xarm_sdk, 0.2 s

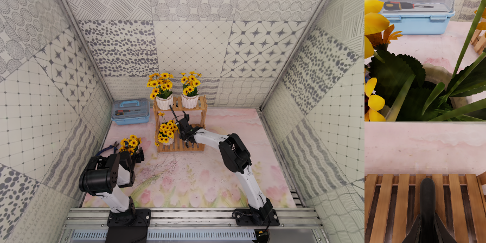R 486 20 43, 67 2 -74, 4 -100 1, 20. L 346 348 46, 90 11 -42, 11 -99 -1, 89. Camera -108 57 884, 63 -1 -78, 0 -100 0
right.set_servo_cartesian([485.9, 20.1, 42.8, 179.3, -42.4, 2.5])
right.set_gripper_position(177)
left.set_servo_cartesian([346.0, 348.1, 45.8, -178.3, -65.2, 5.0])
left.set_gripper_position(801)

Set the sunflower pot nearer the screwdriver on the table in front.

right.set_servo_cartesian([485.4, 19.4, 40.8, 179.2, -42.2, 2.6])
right.set_gripper_position(0)
left.set_servo_cartesian([341.0, 348.3, 44.8, -180.3, -65.4, 7.2])
left.set_gripper_position(630)
